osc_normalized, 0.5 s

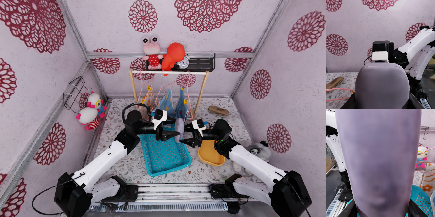R 197 -30 306, 1 100 -1, 100 -1 -1, 62. L 195 3 381, 0 -100 2, -100 0 -2, 61. Camera -129 63 896, 64 0 -76, -1 -100 0

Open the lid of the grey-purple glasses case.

[0.040, -0.018, -0.020, -0.011, 0.024, -0.168, -0.23, 0.046, 0.016, -0.017, 0.001, 0.025, 0.160, -0.22]
